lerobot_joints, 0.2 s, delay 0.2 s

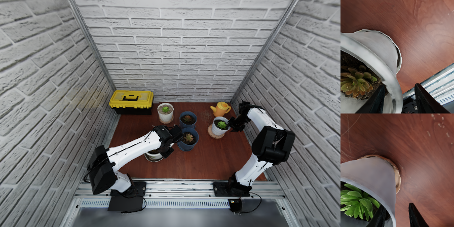R joints -16 108 89 -67 -7 30, 362 -387 113, 8 9 -99, -71 -69 -12, 35. L joints -52 89 73 -72 -7 -6, 183 100 138, 9 5 -99, -72 -69 -10, 40. Camera -52 65 802, 63 -1 -78, 0 -100 1
{"right_j1.pos": -15.9, "right_j2.pos": 108.5, "right_j3.pos": 89.1, "right_j4.pos": -67.4, "right_j5.pos": -6.7, "right_j6.pos": 30.1, "right_grip.pos": 37, "left_j1.pos": -51.6, "left_j2.pos": 89.4, "left_j3.pos": 72.7, "left_j4.pos": -72.3, "left_j5.pos": -6.5, "left_j6.pos": -5.9, "left_grip.pos": 42}

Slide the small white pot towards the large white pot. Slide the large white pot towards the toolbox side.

{"right_j1.pos": -15.8, "right_j2.pos": 109.5, "right_j3.pos": 91.1, "right_j4.pos": -68.0, "right_j5.pos": -6.3, "right_j6.pos": 29.2, "right_grip.pos": 38, "left_j1.pos": -51.3, "left_j2.pos": 90.6, "left_j3.pos": 73.2, "left_j4.pos": -72.8, "left_j5.pos": -6.3, "left_j6.pos": -6.5, "left_grip.pos": 43}
